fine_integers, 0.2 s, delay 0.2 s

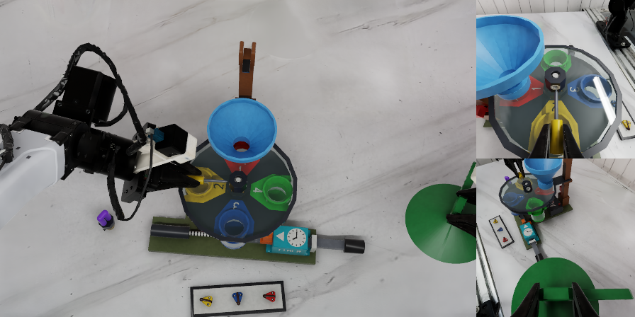R 199 -280 222, 42 67 -62, 85 -53 1, 31. L 278 75 137, -8 -86 -50, -100 9 1, 11. Camera -10 16 853, 41 -1 -91, -1 -100 1
19872,-28046,22212,-21831,-12239,-10669,3131,27815,7477,13722,15026,-16374,8579,1098

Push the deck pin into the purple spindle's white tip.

19851,-28027,22234,-21832,-12246,-10677,0,27993,7256,13860,14986,-16434,8671,0
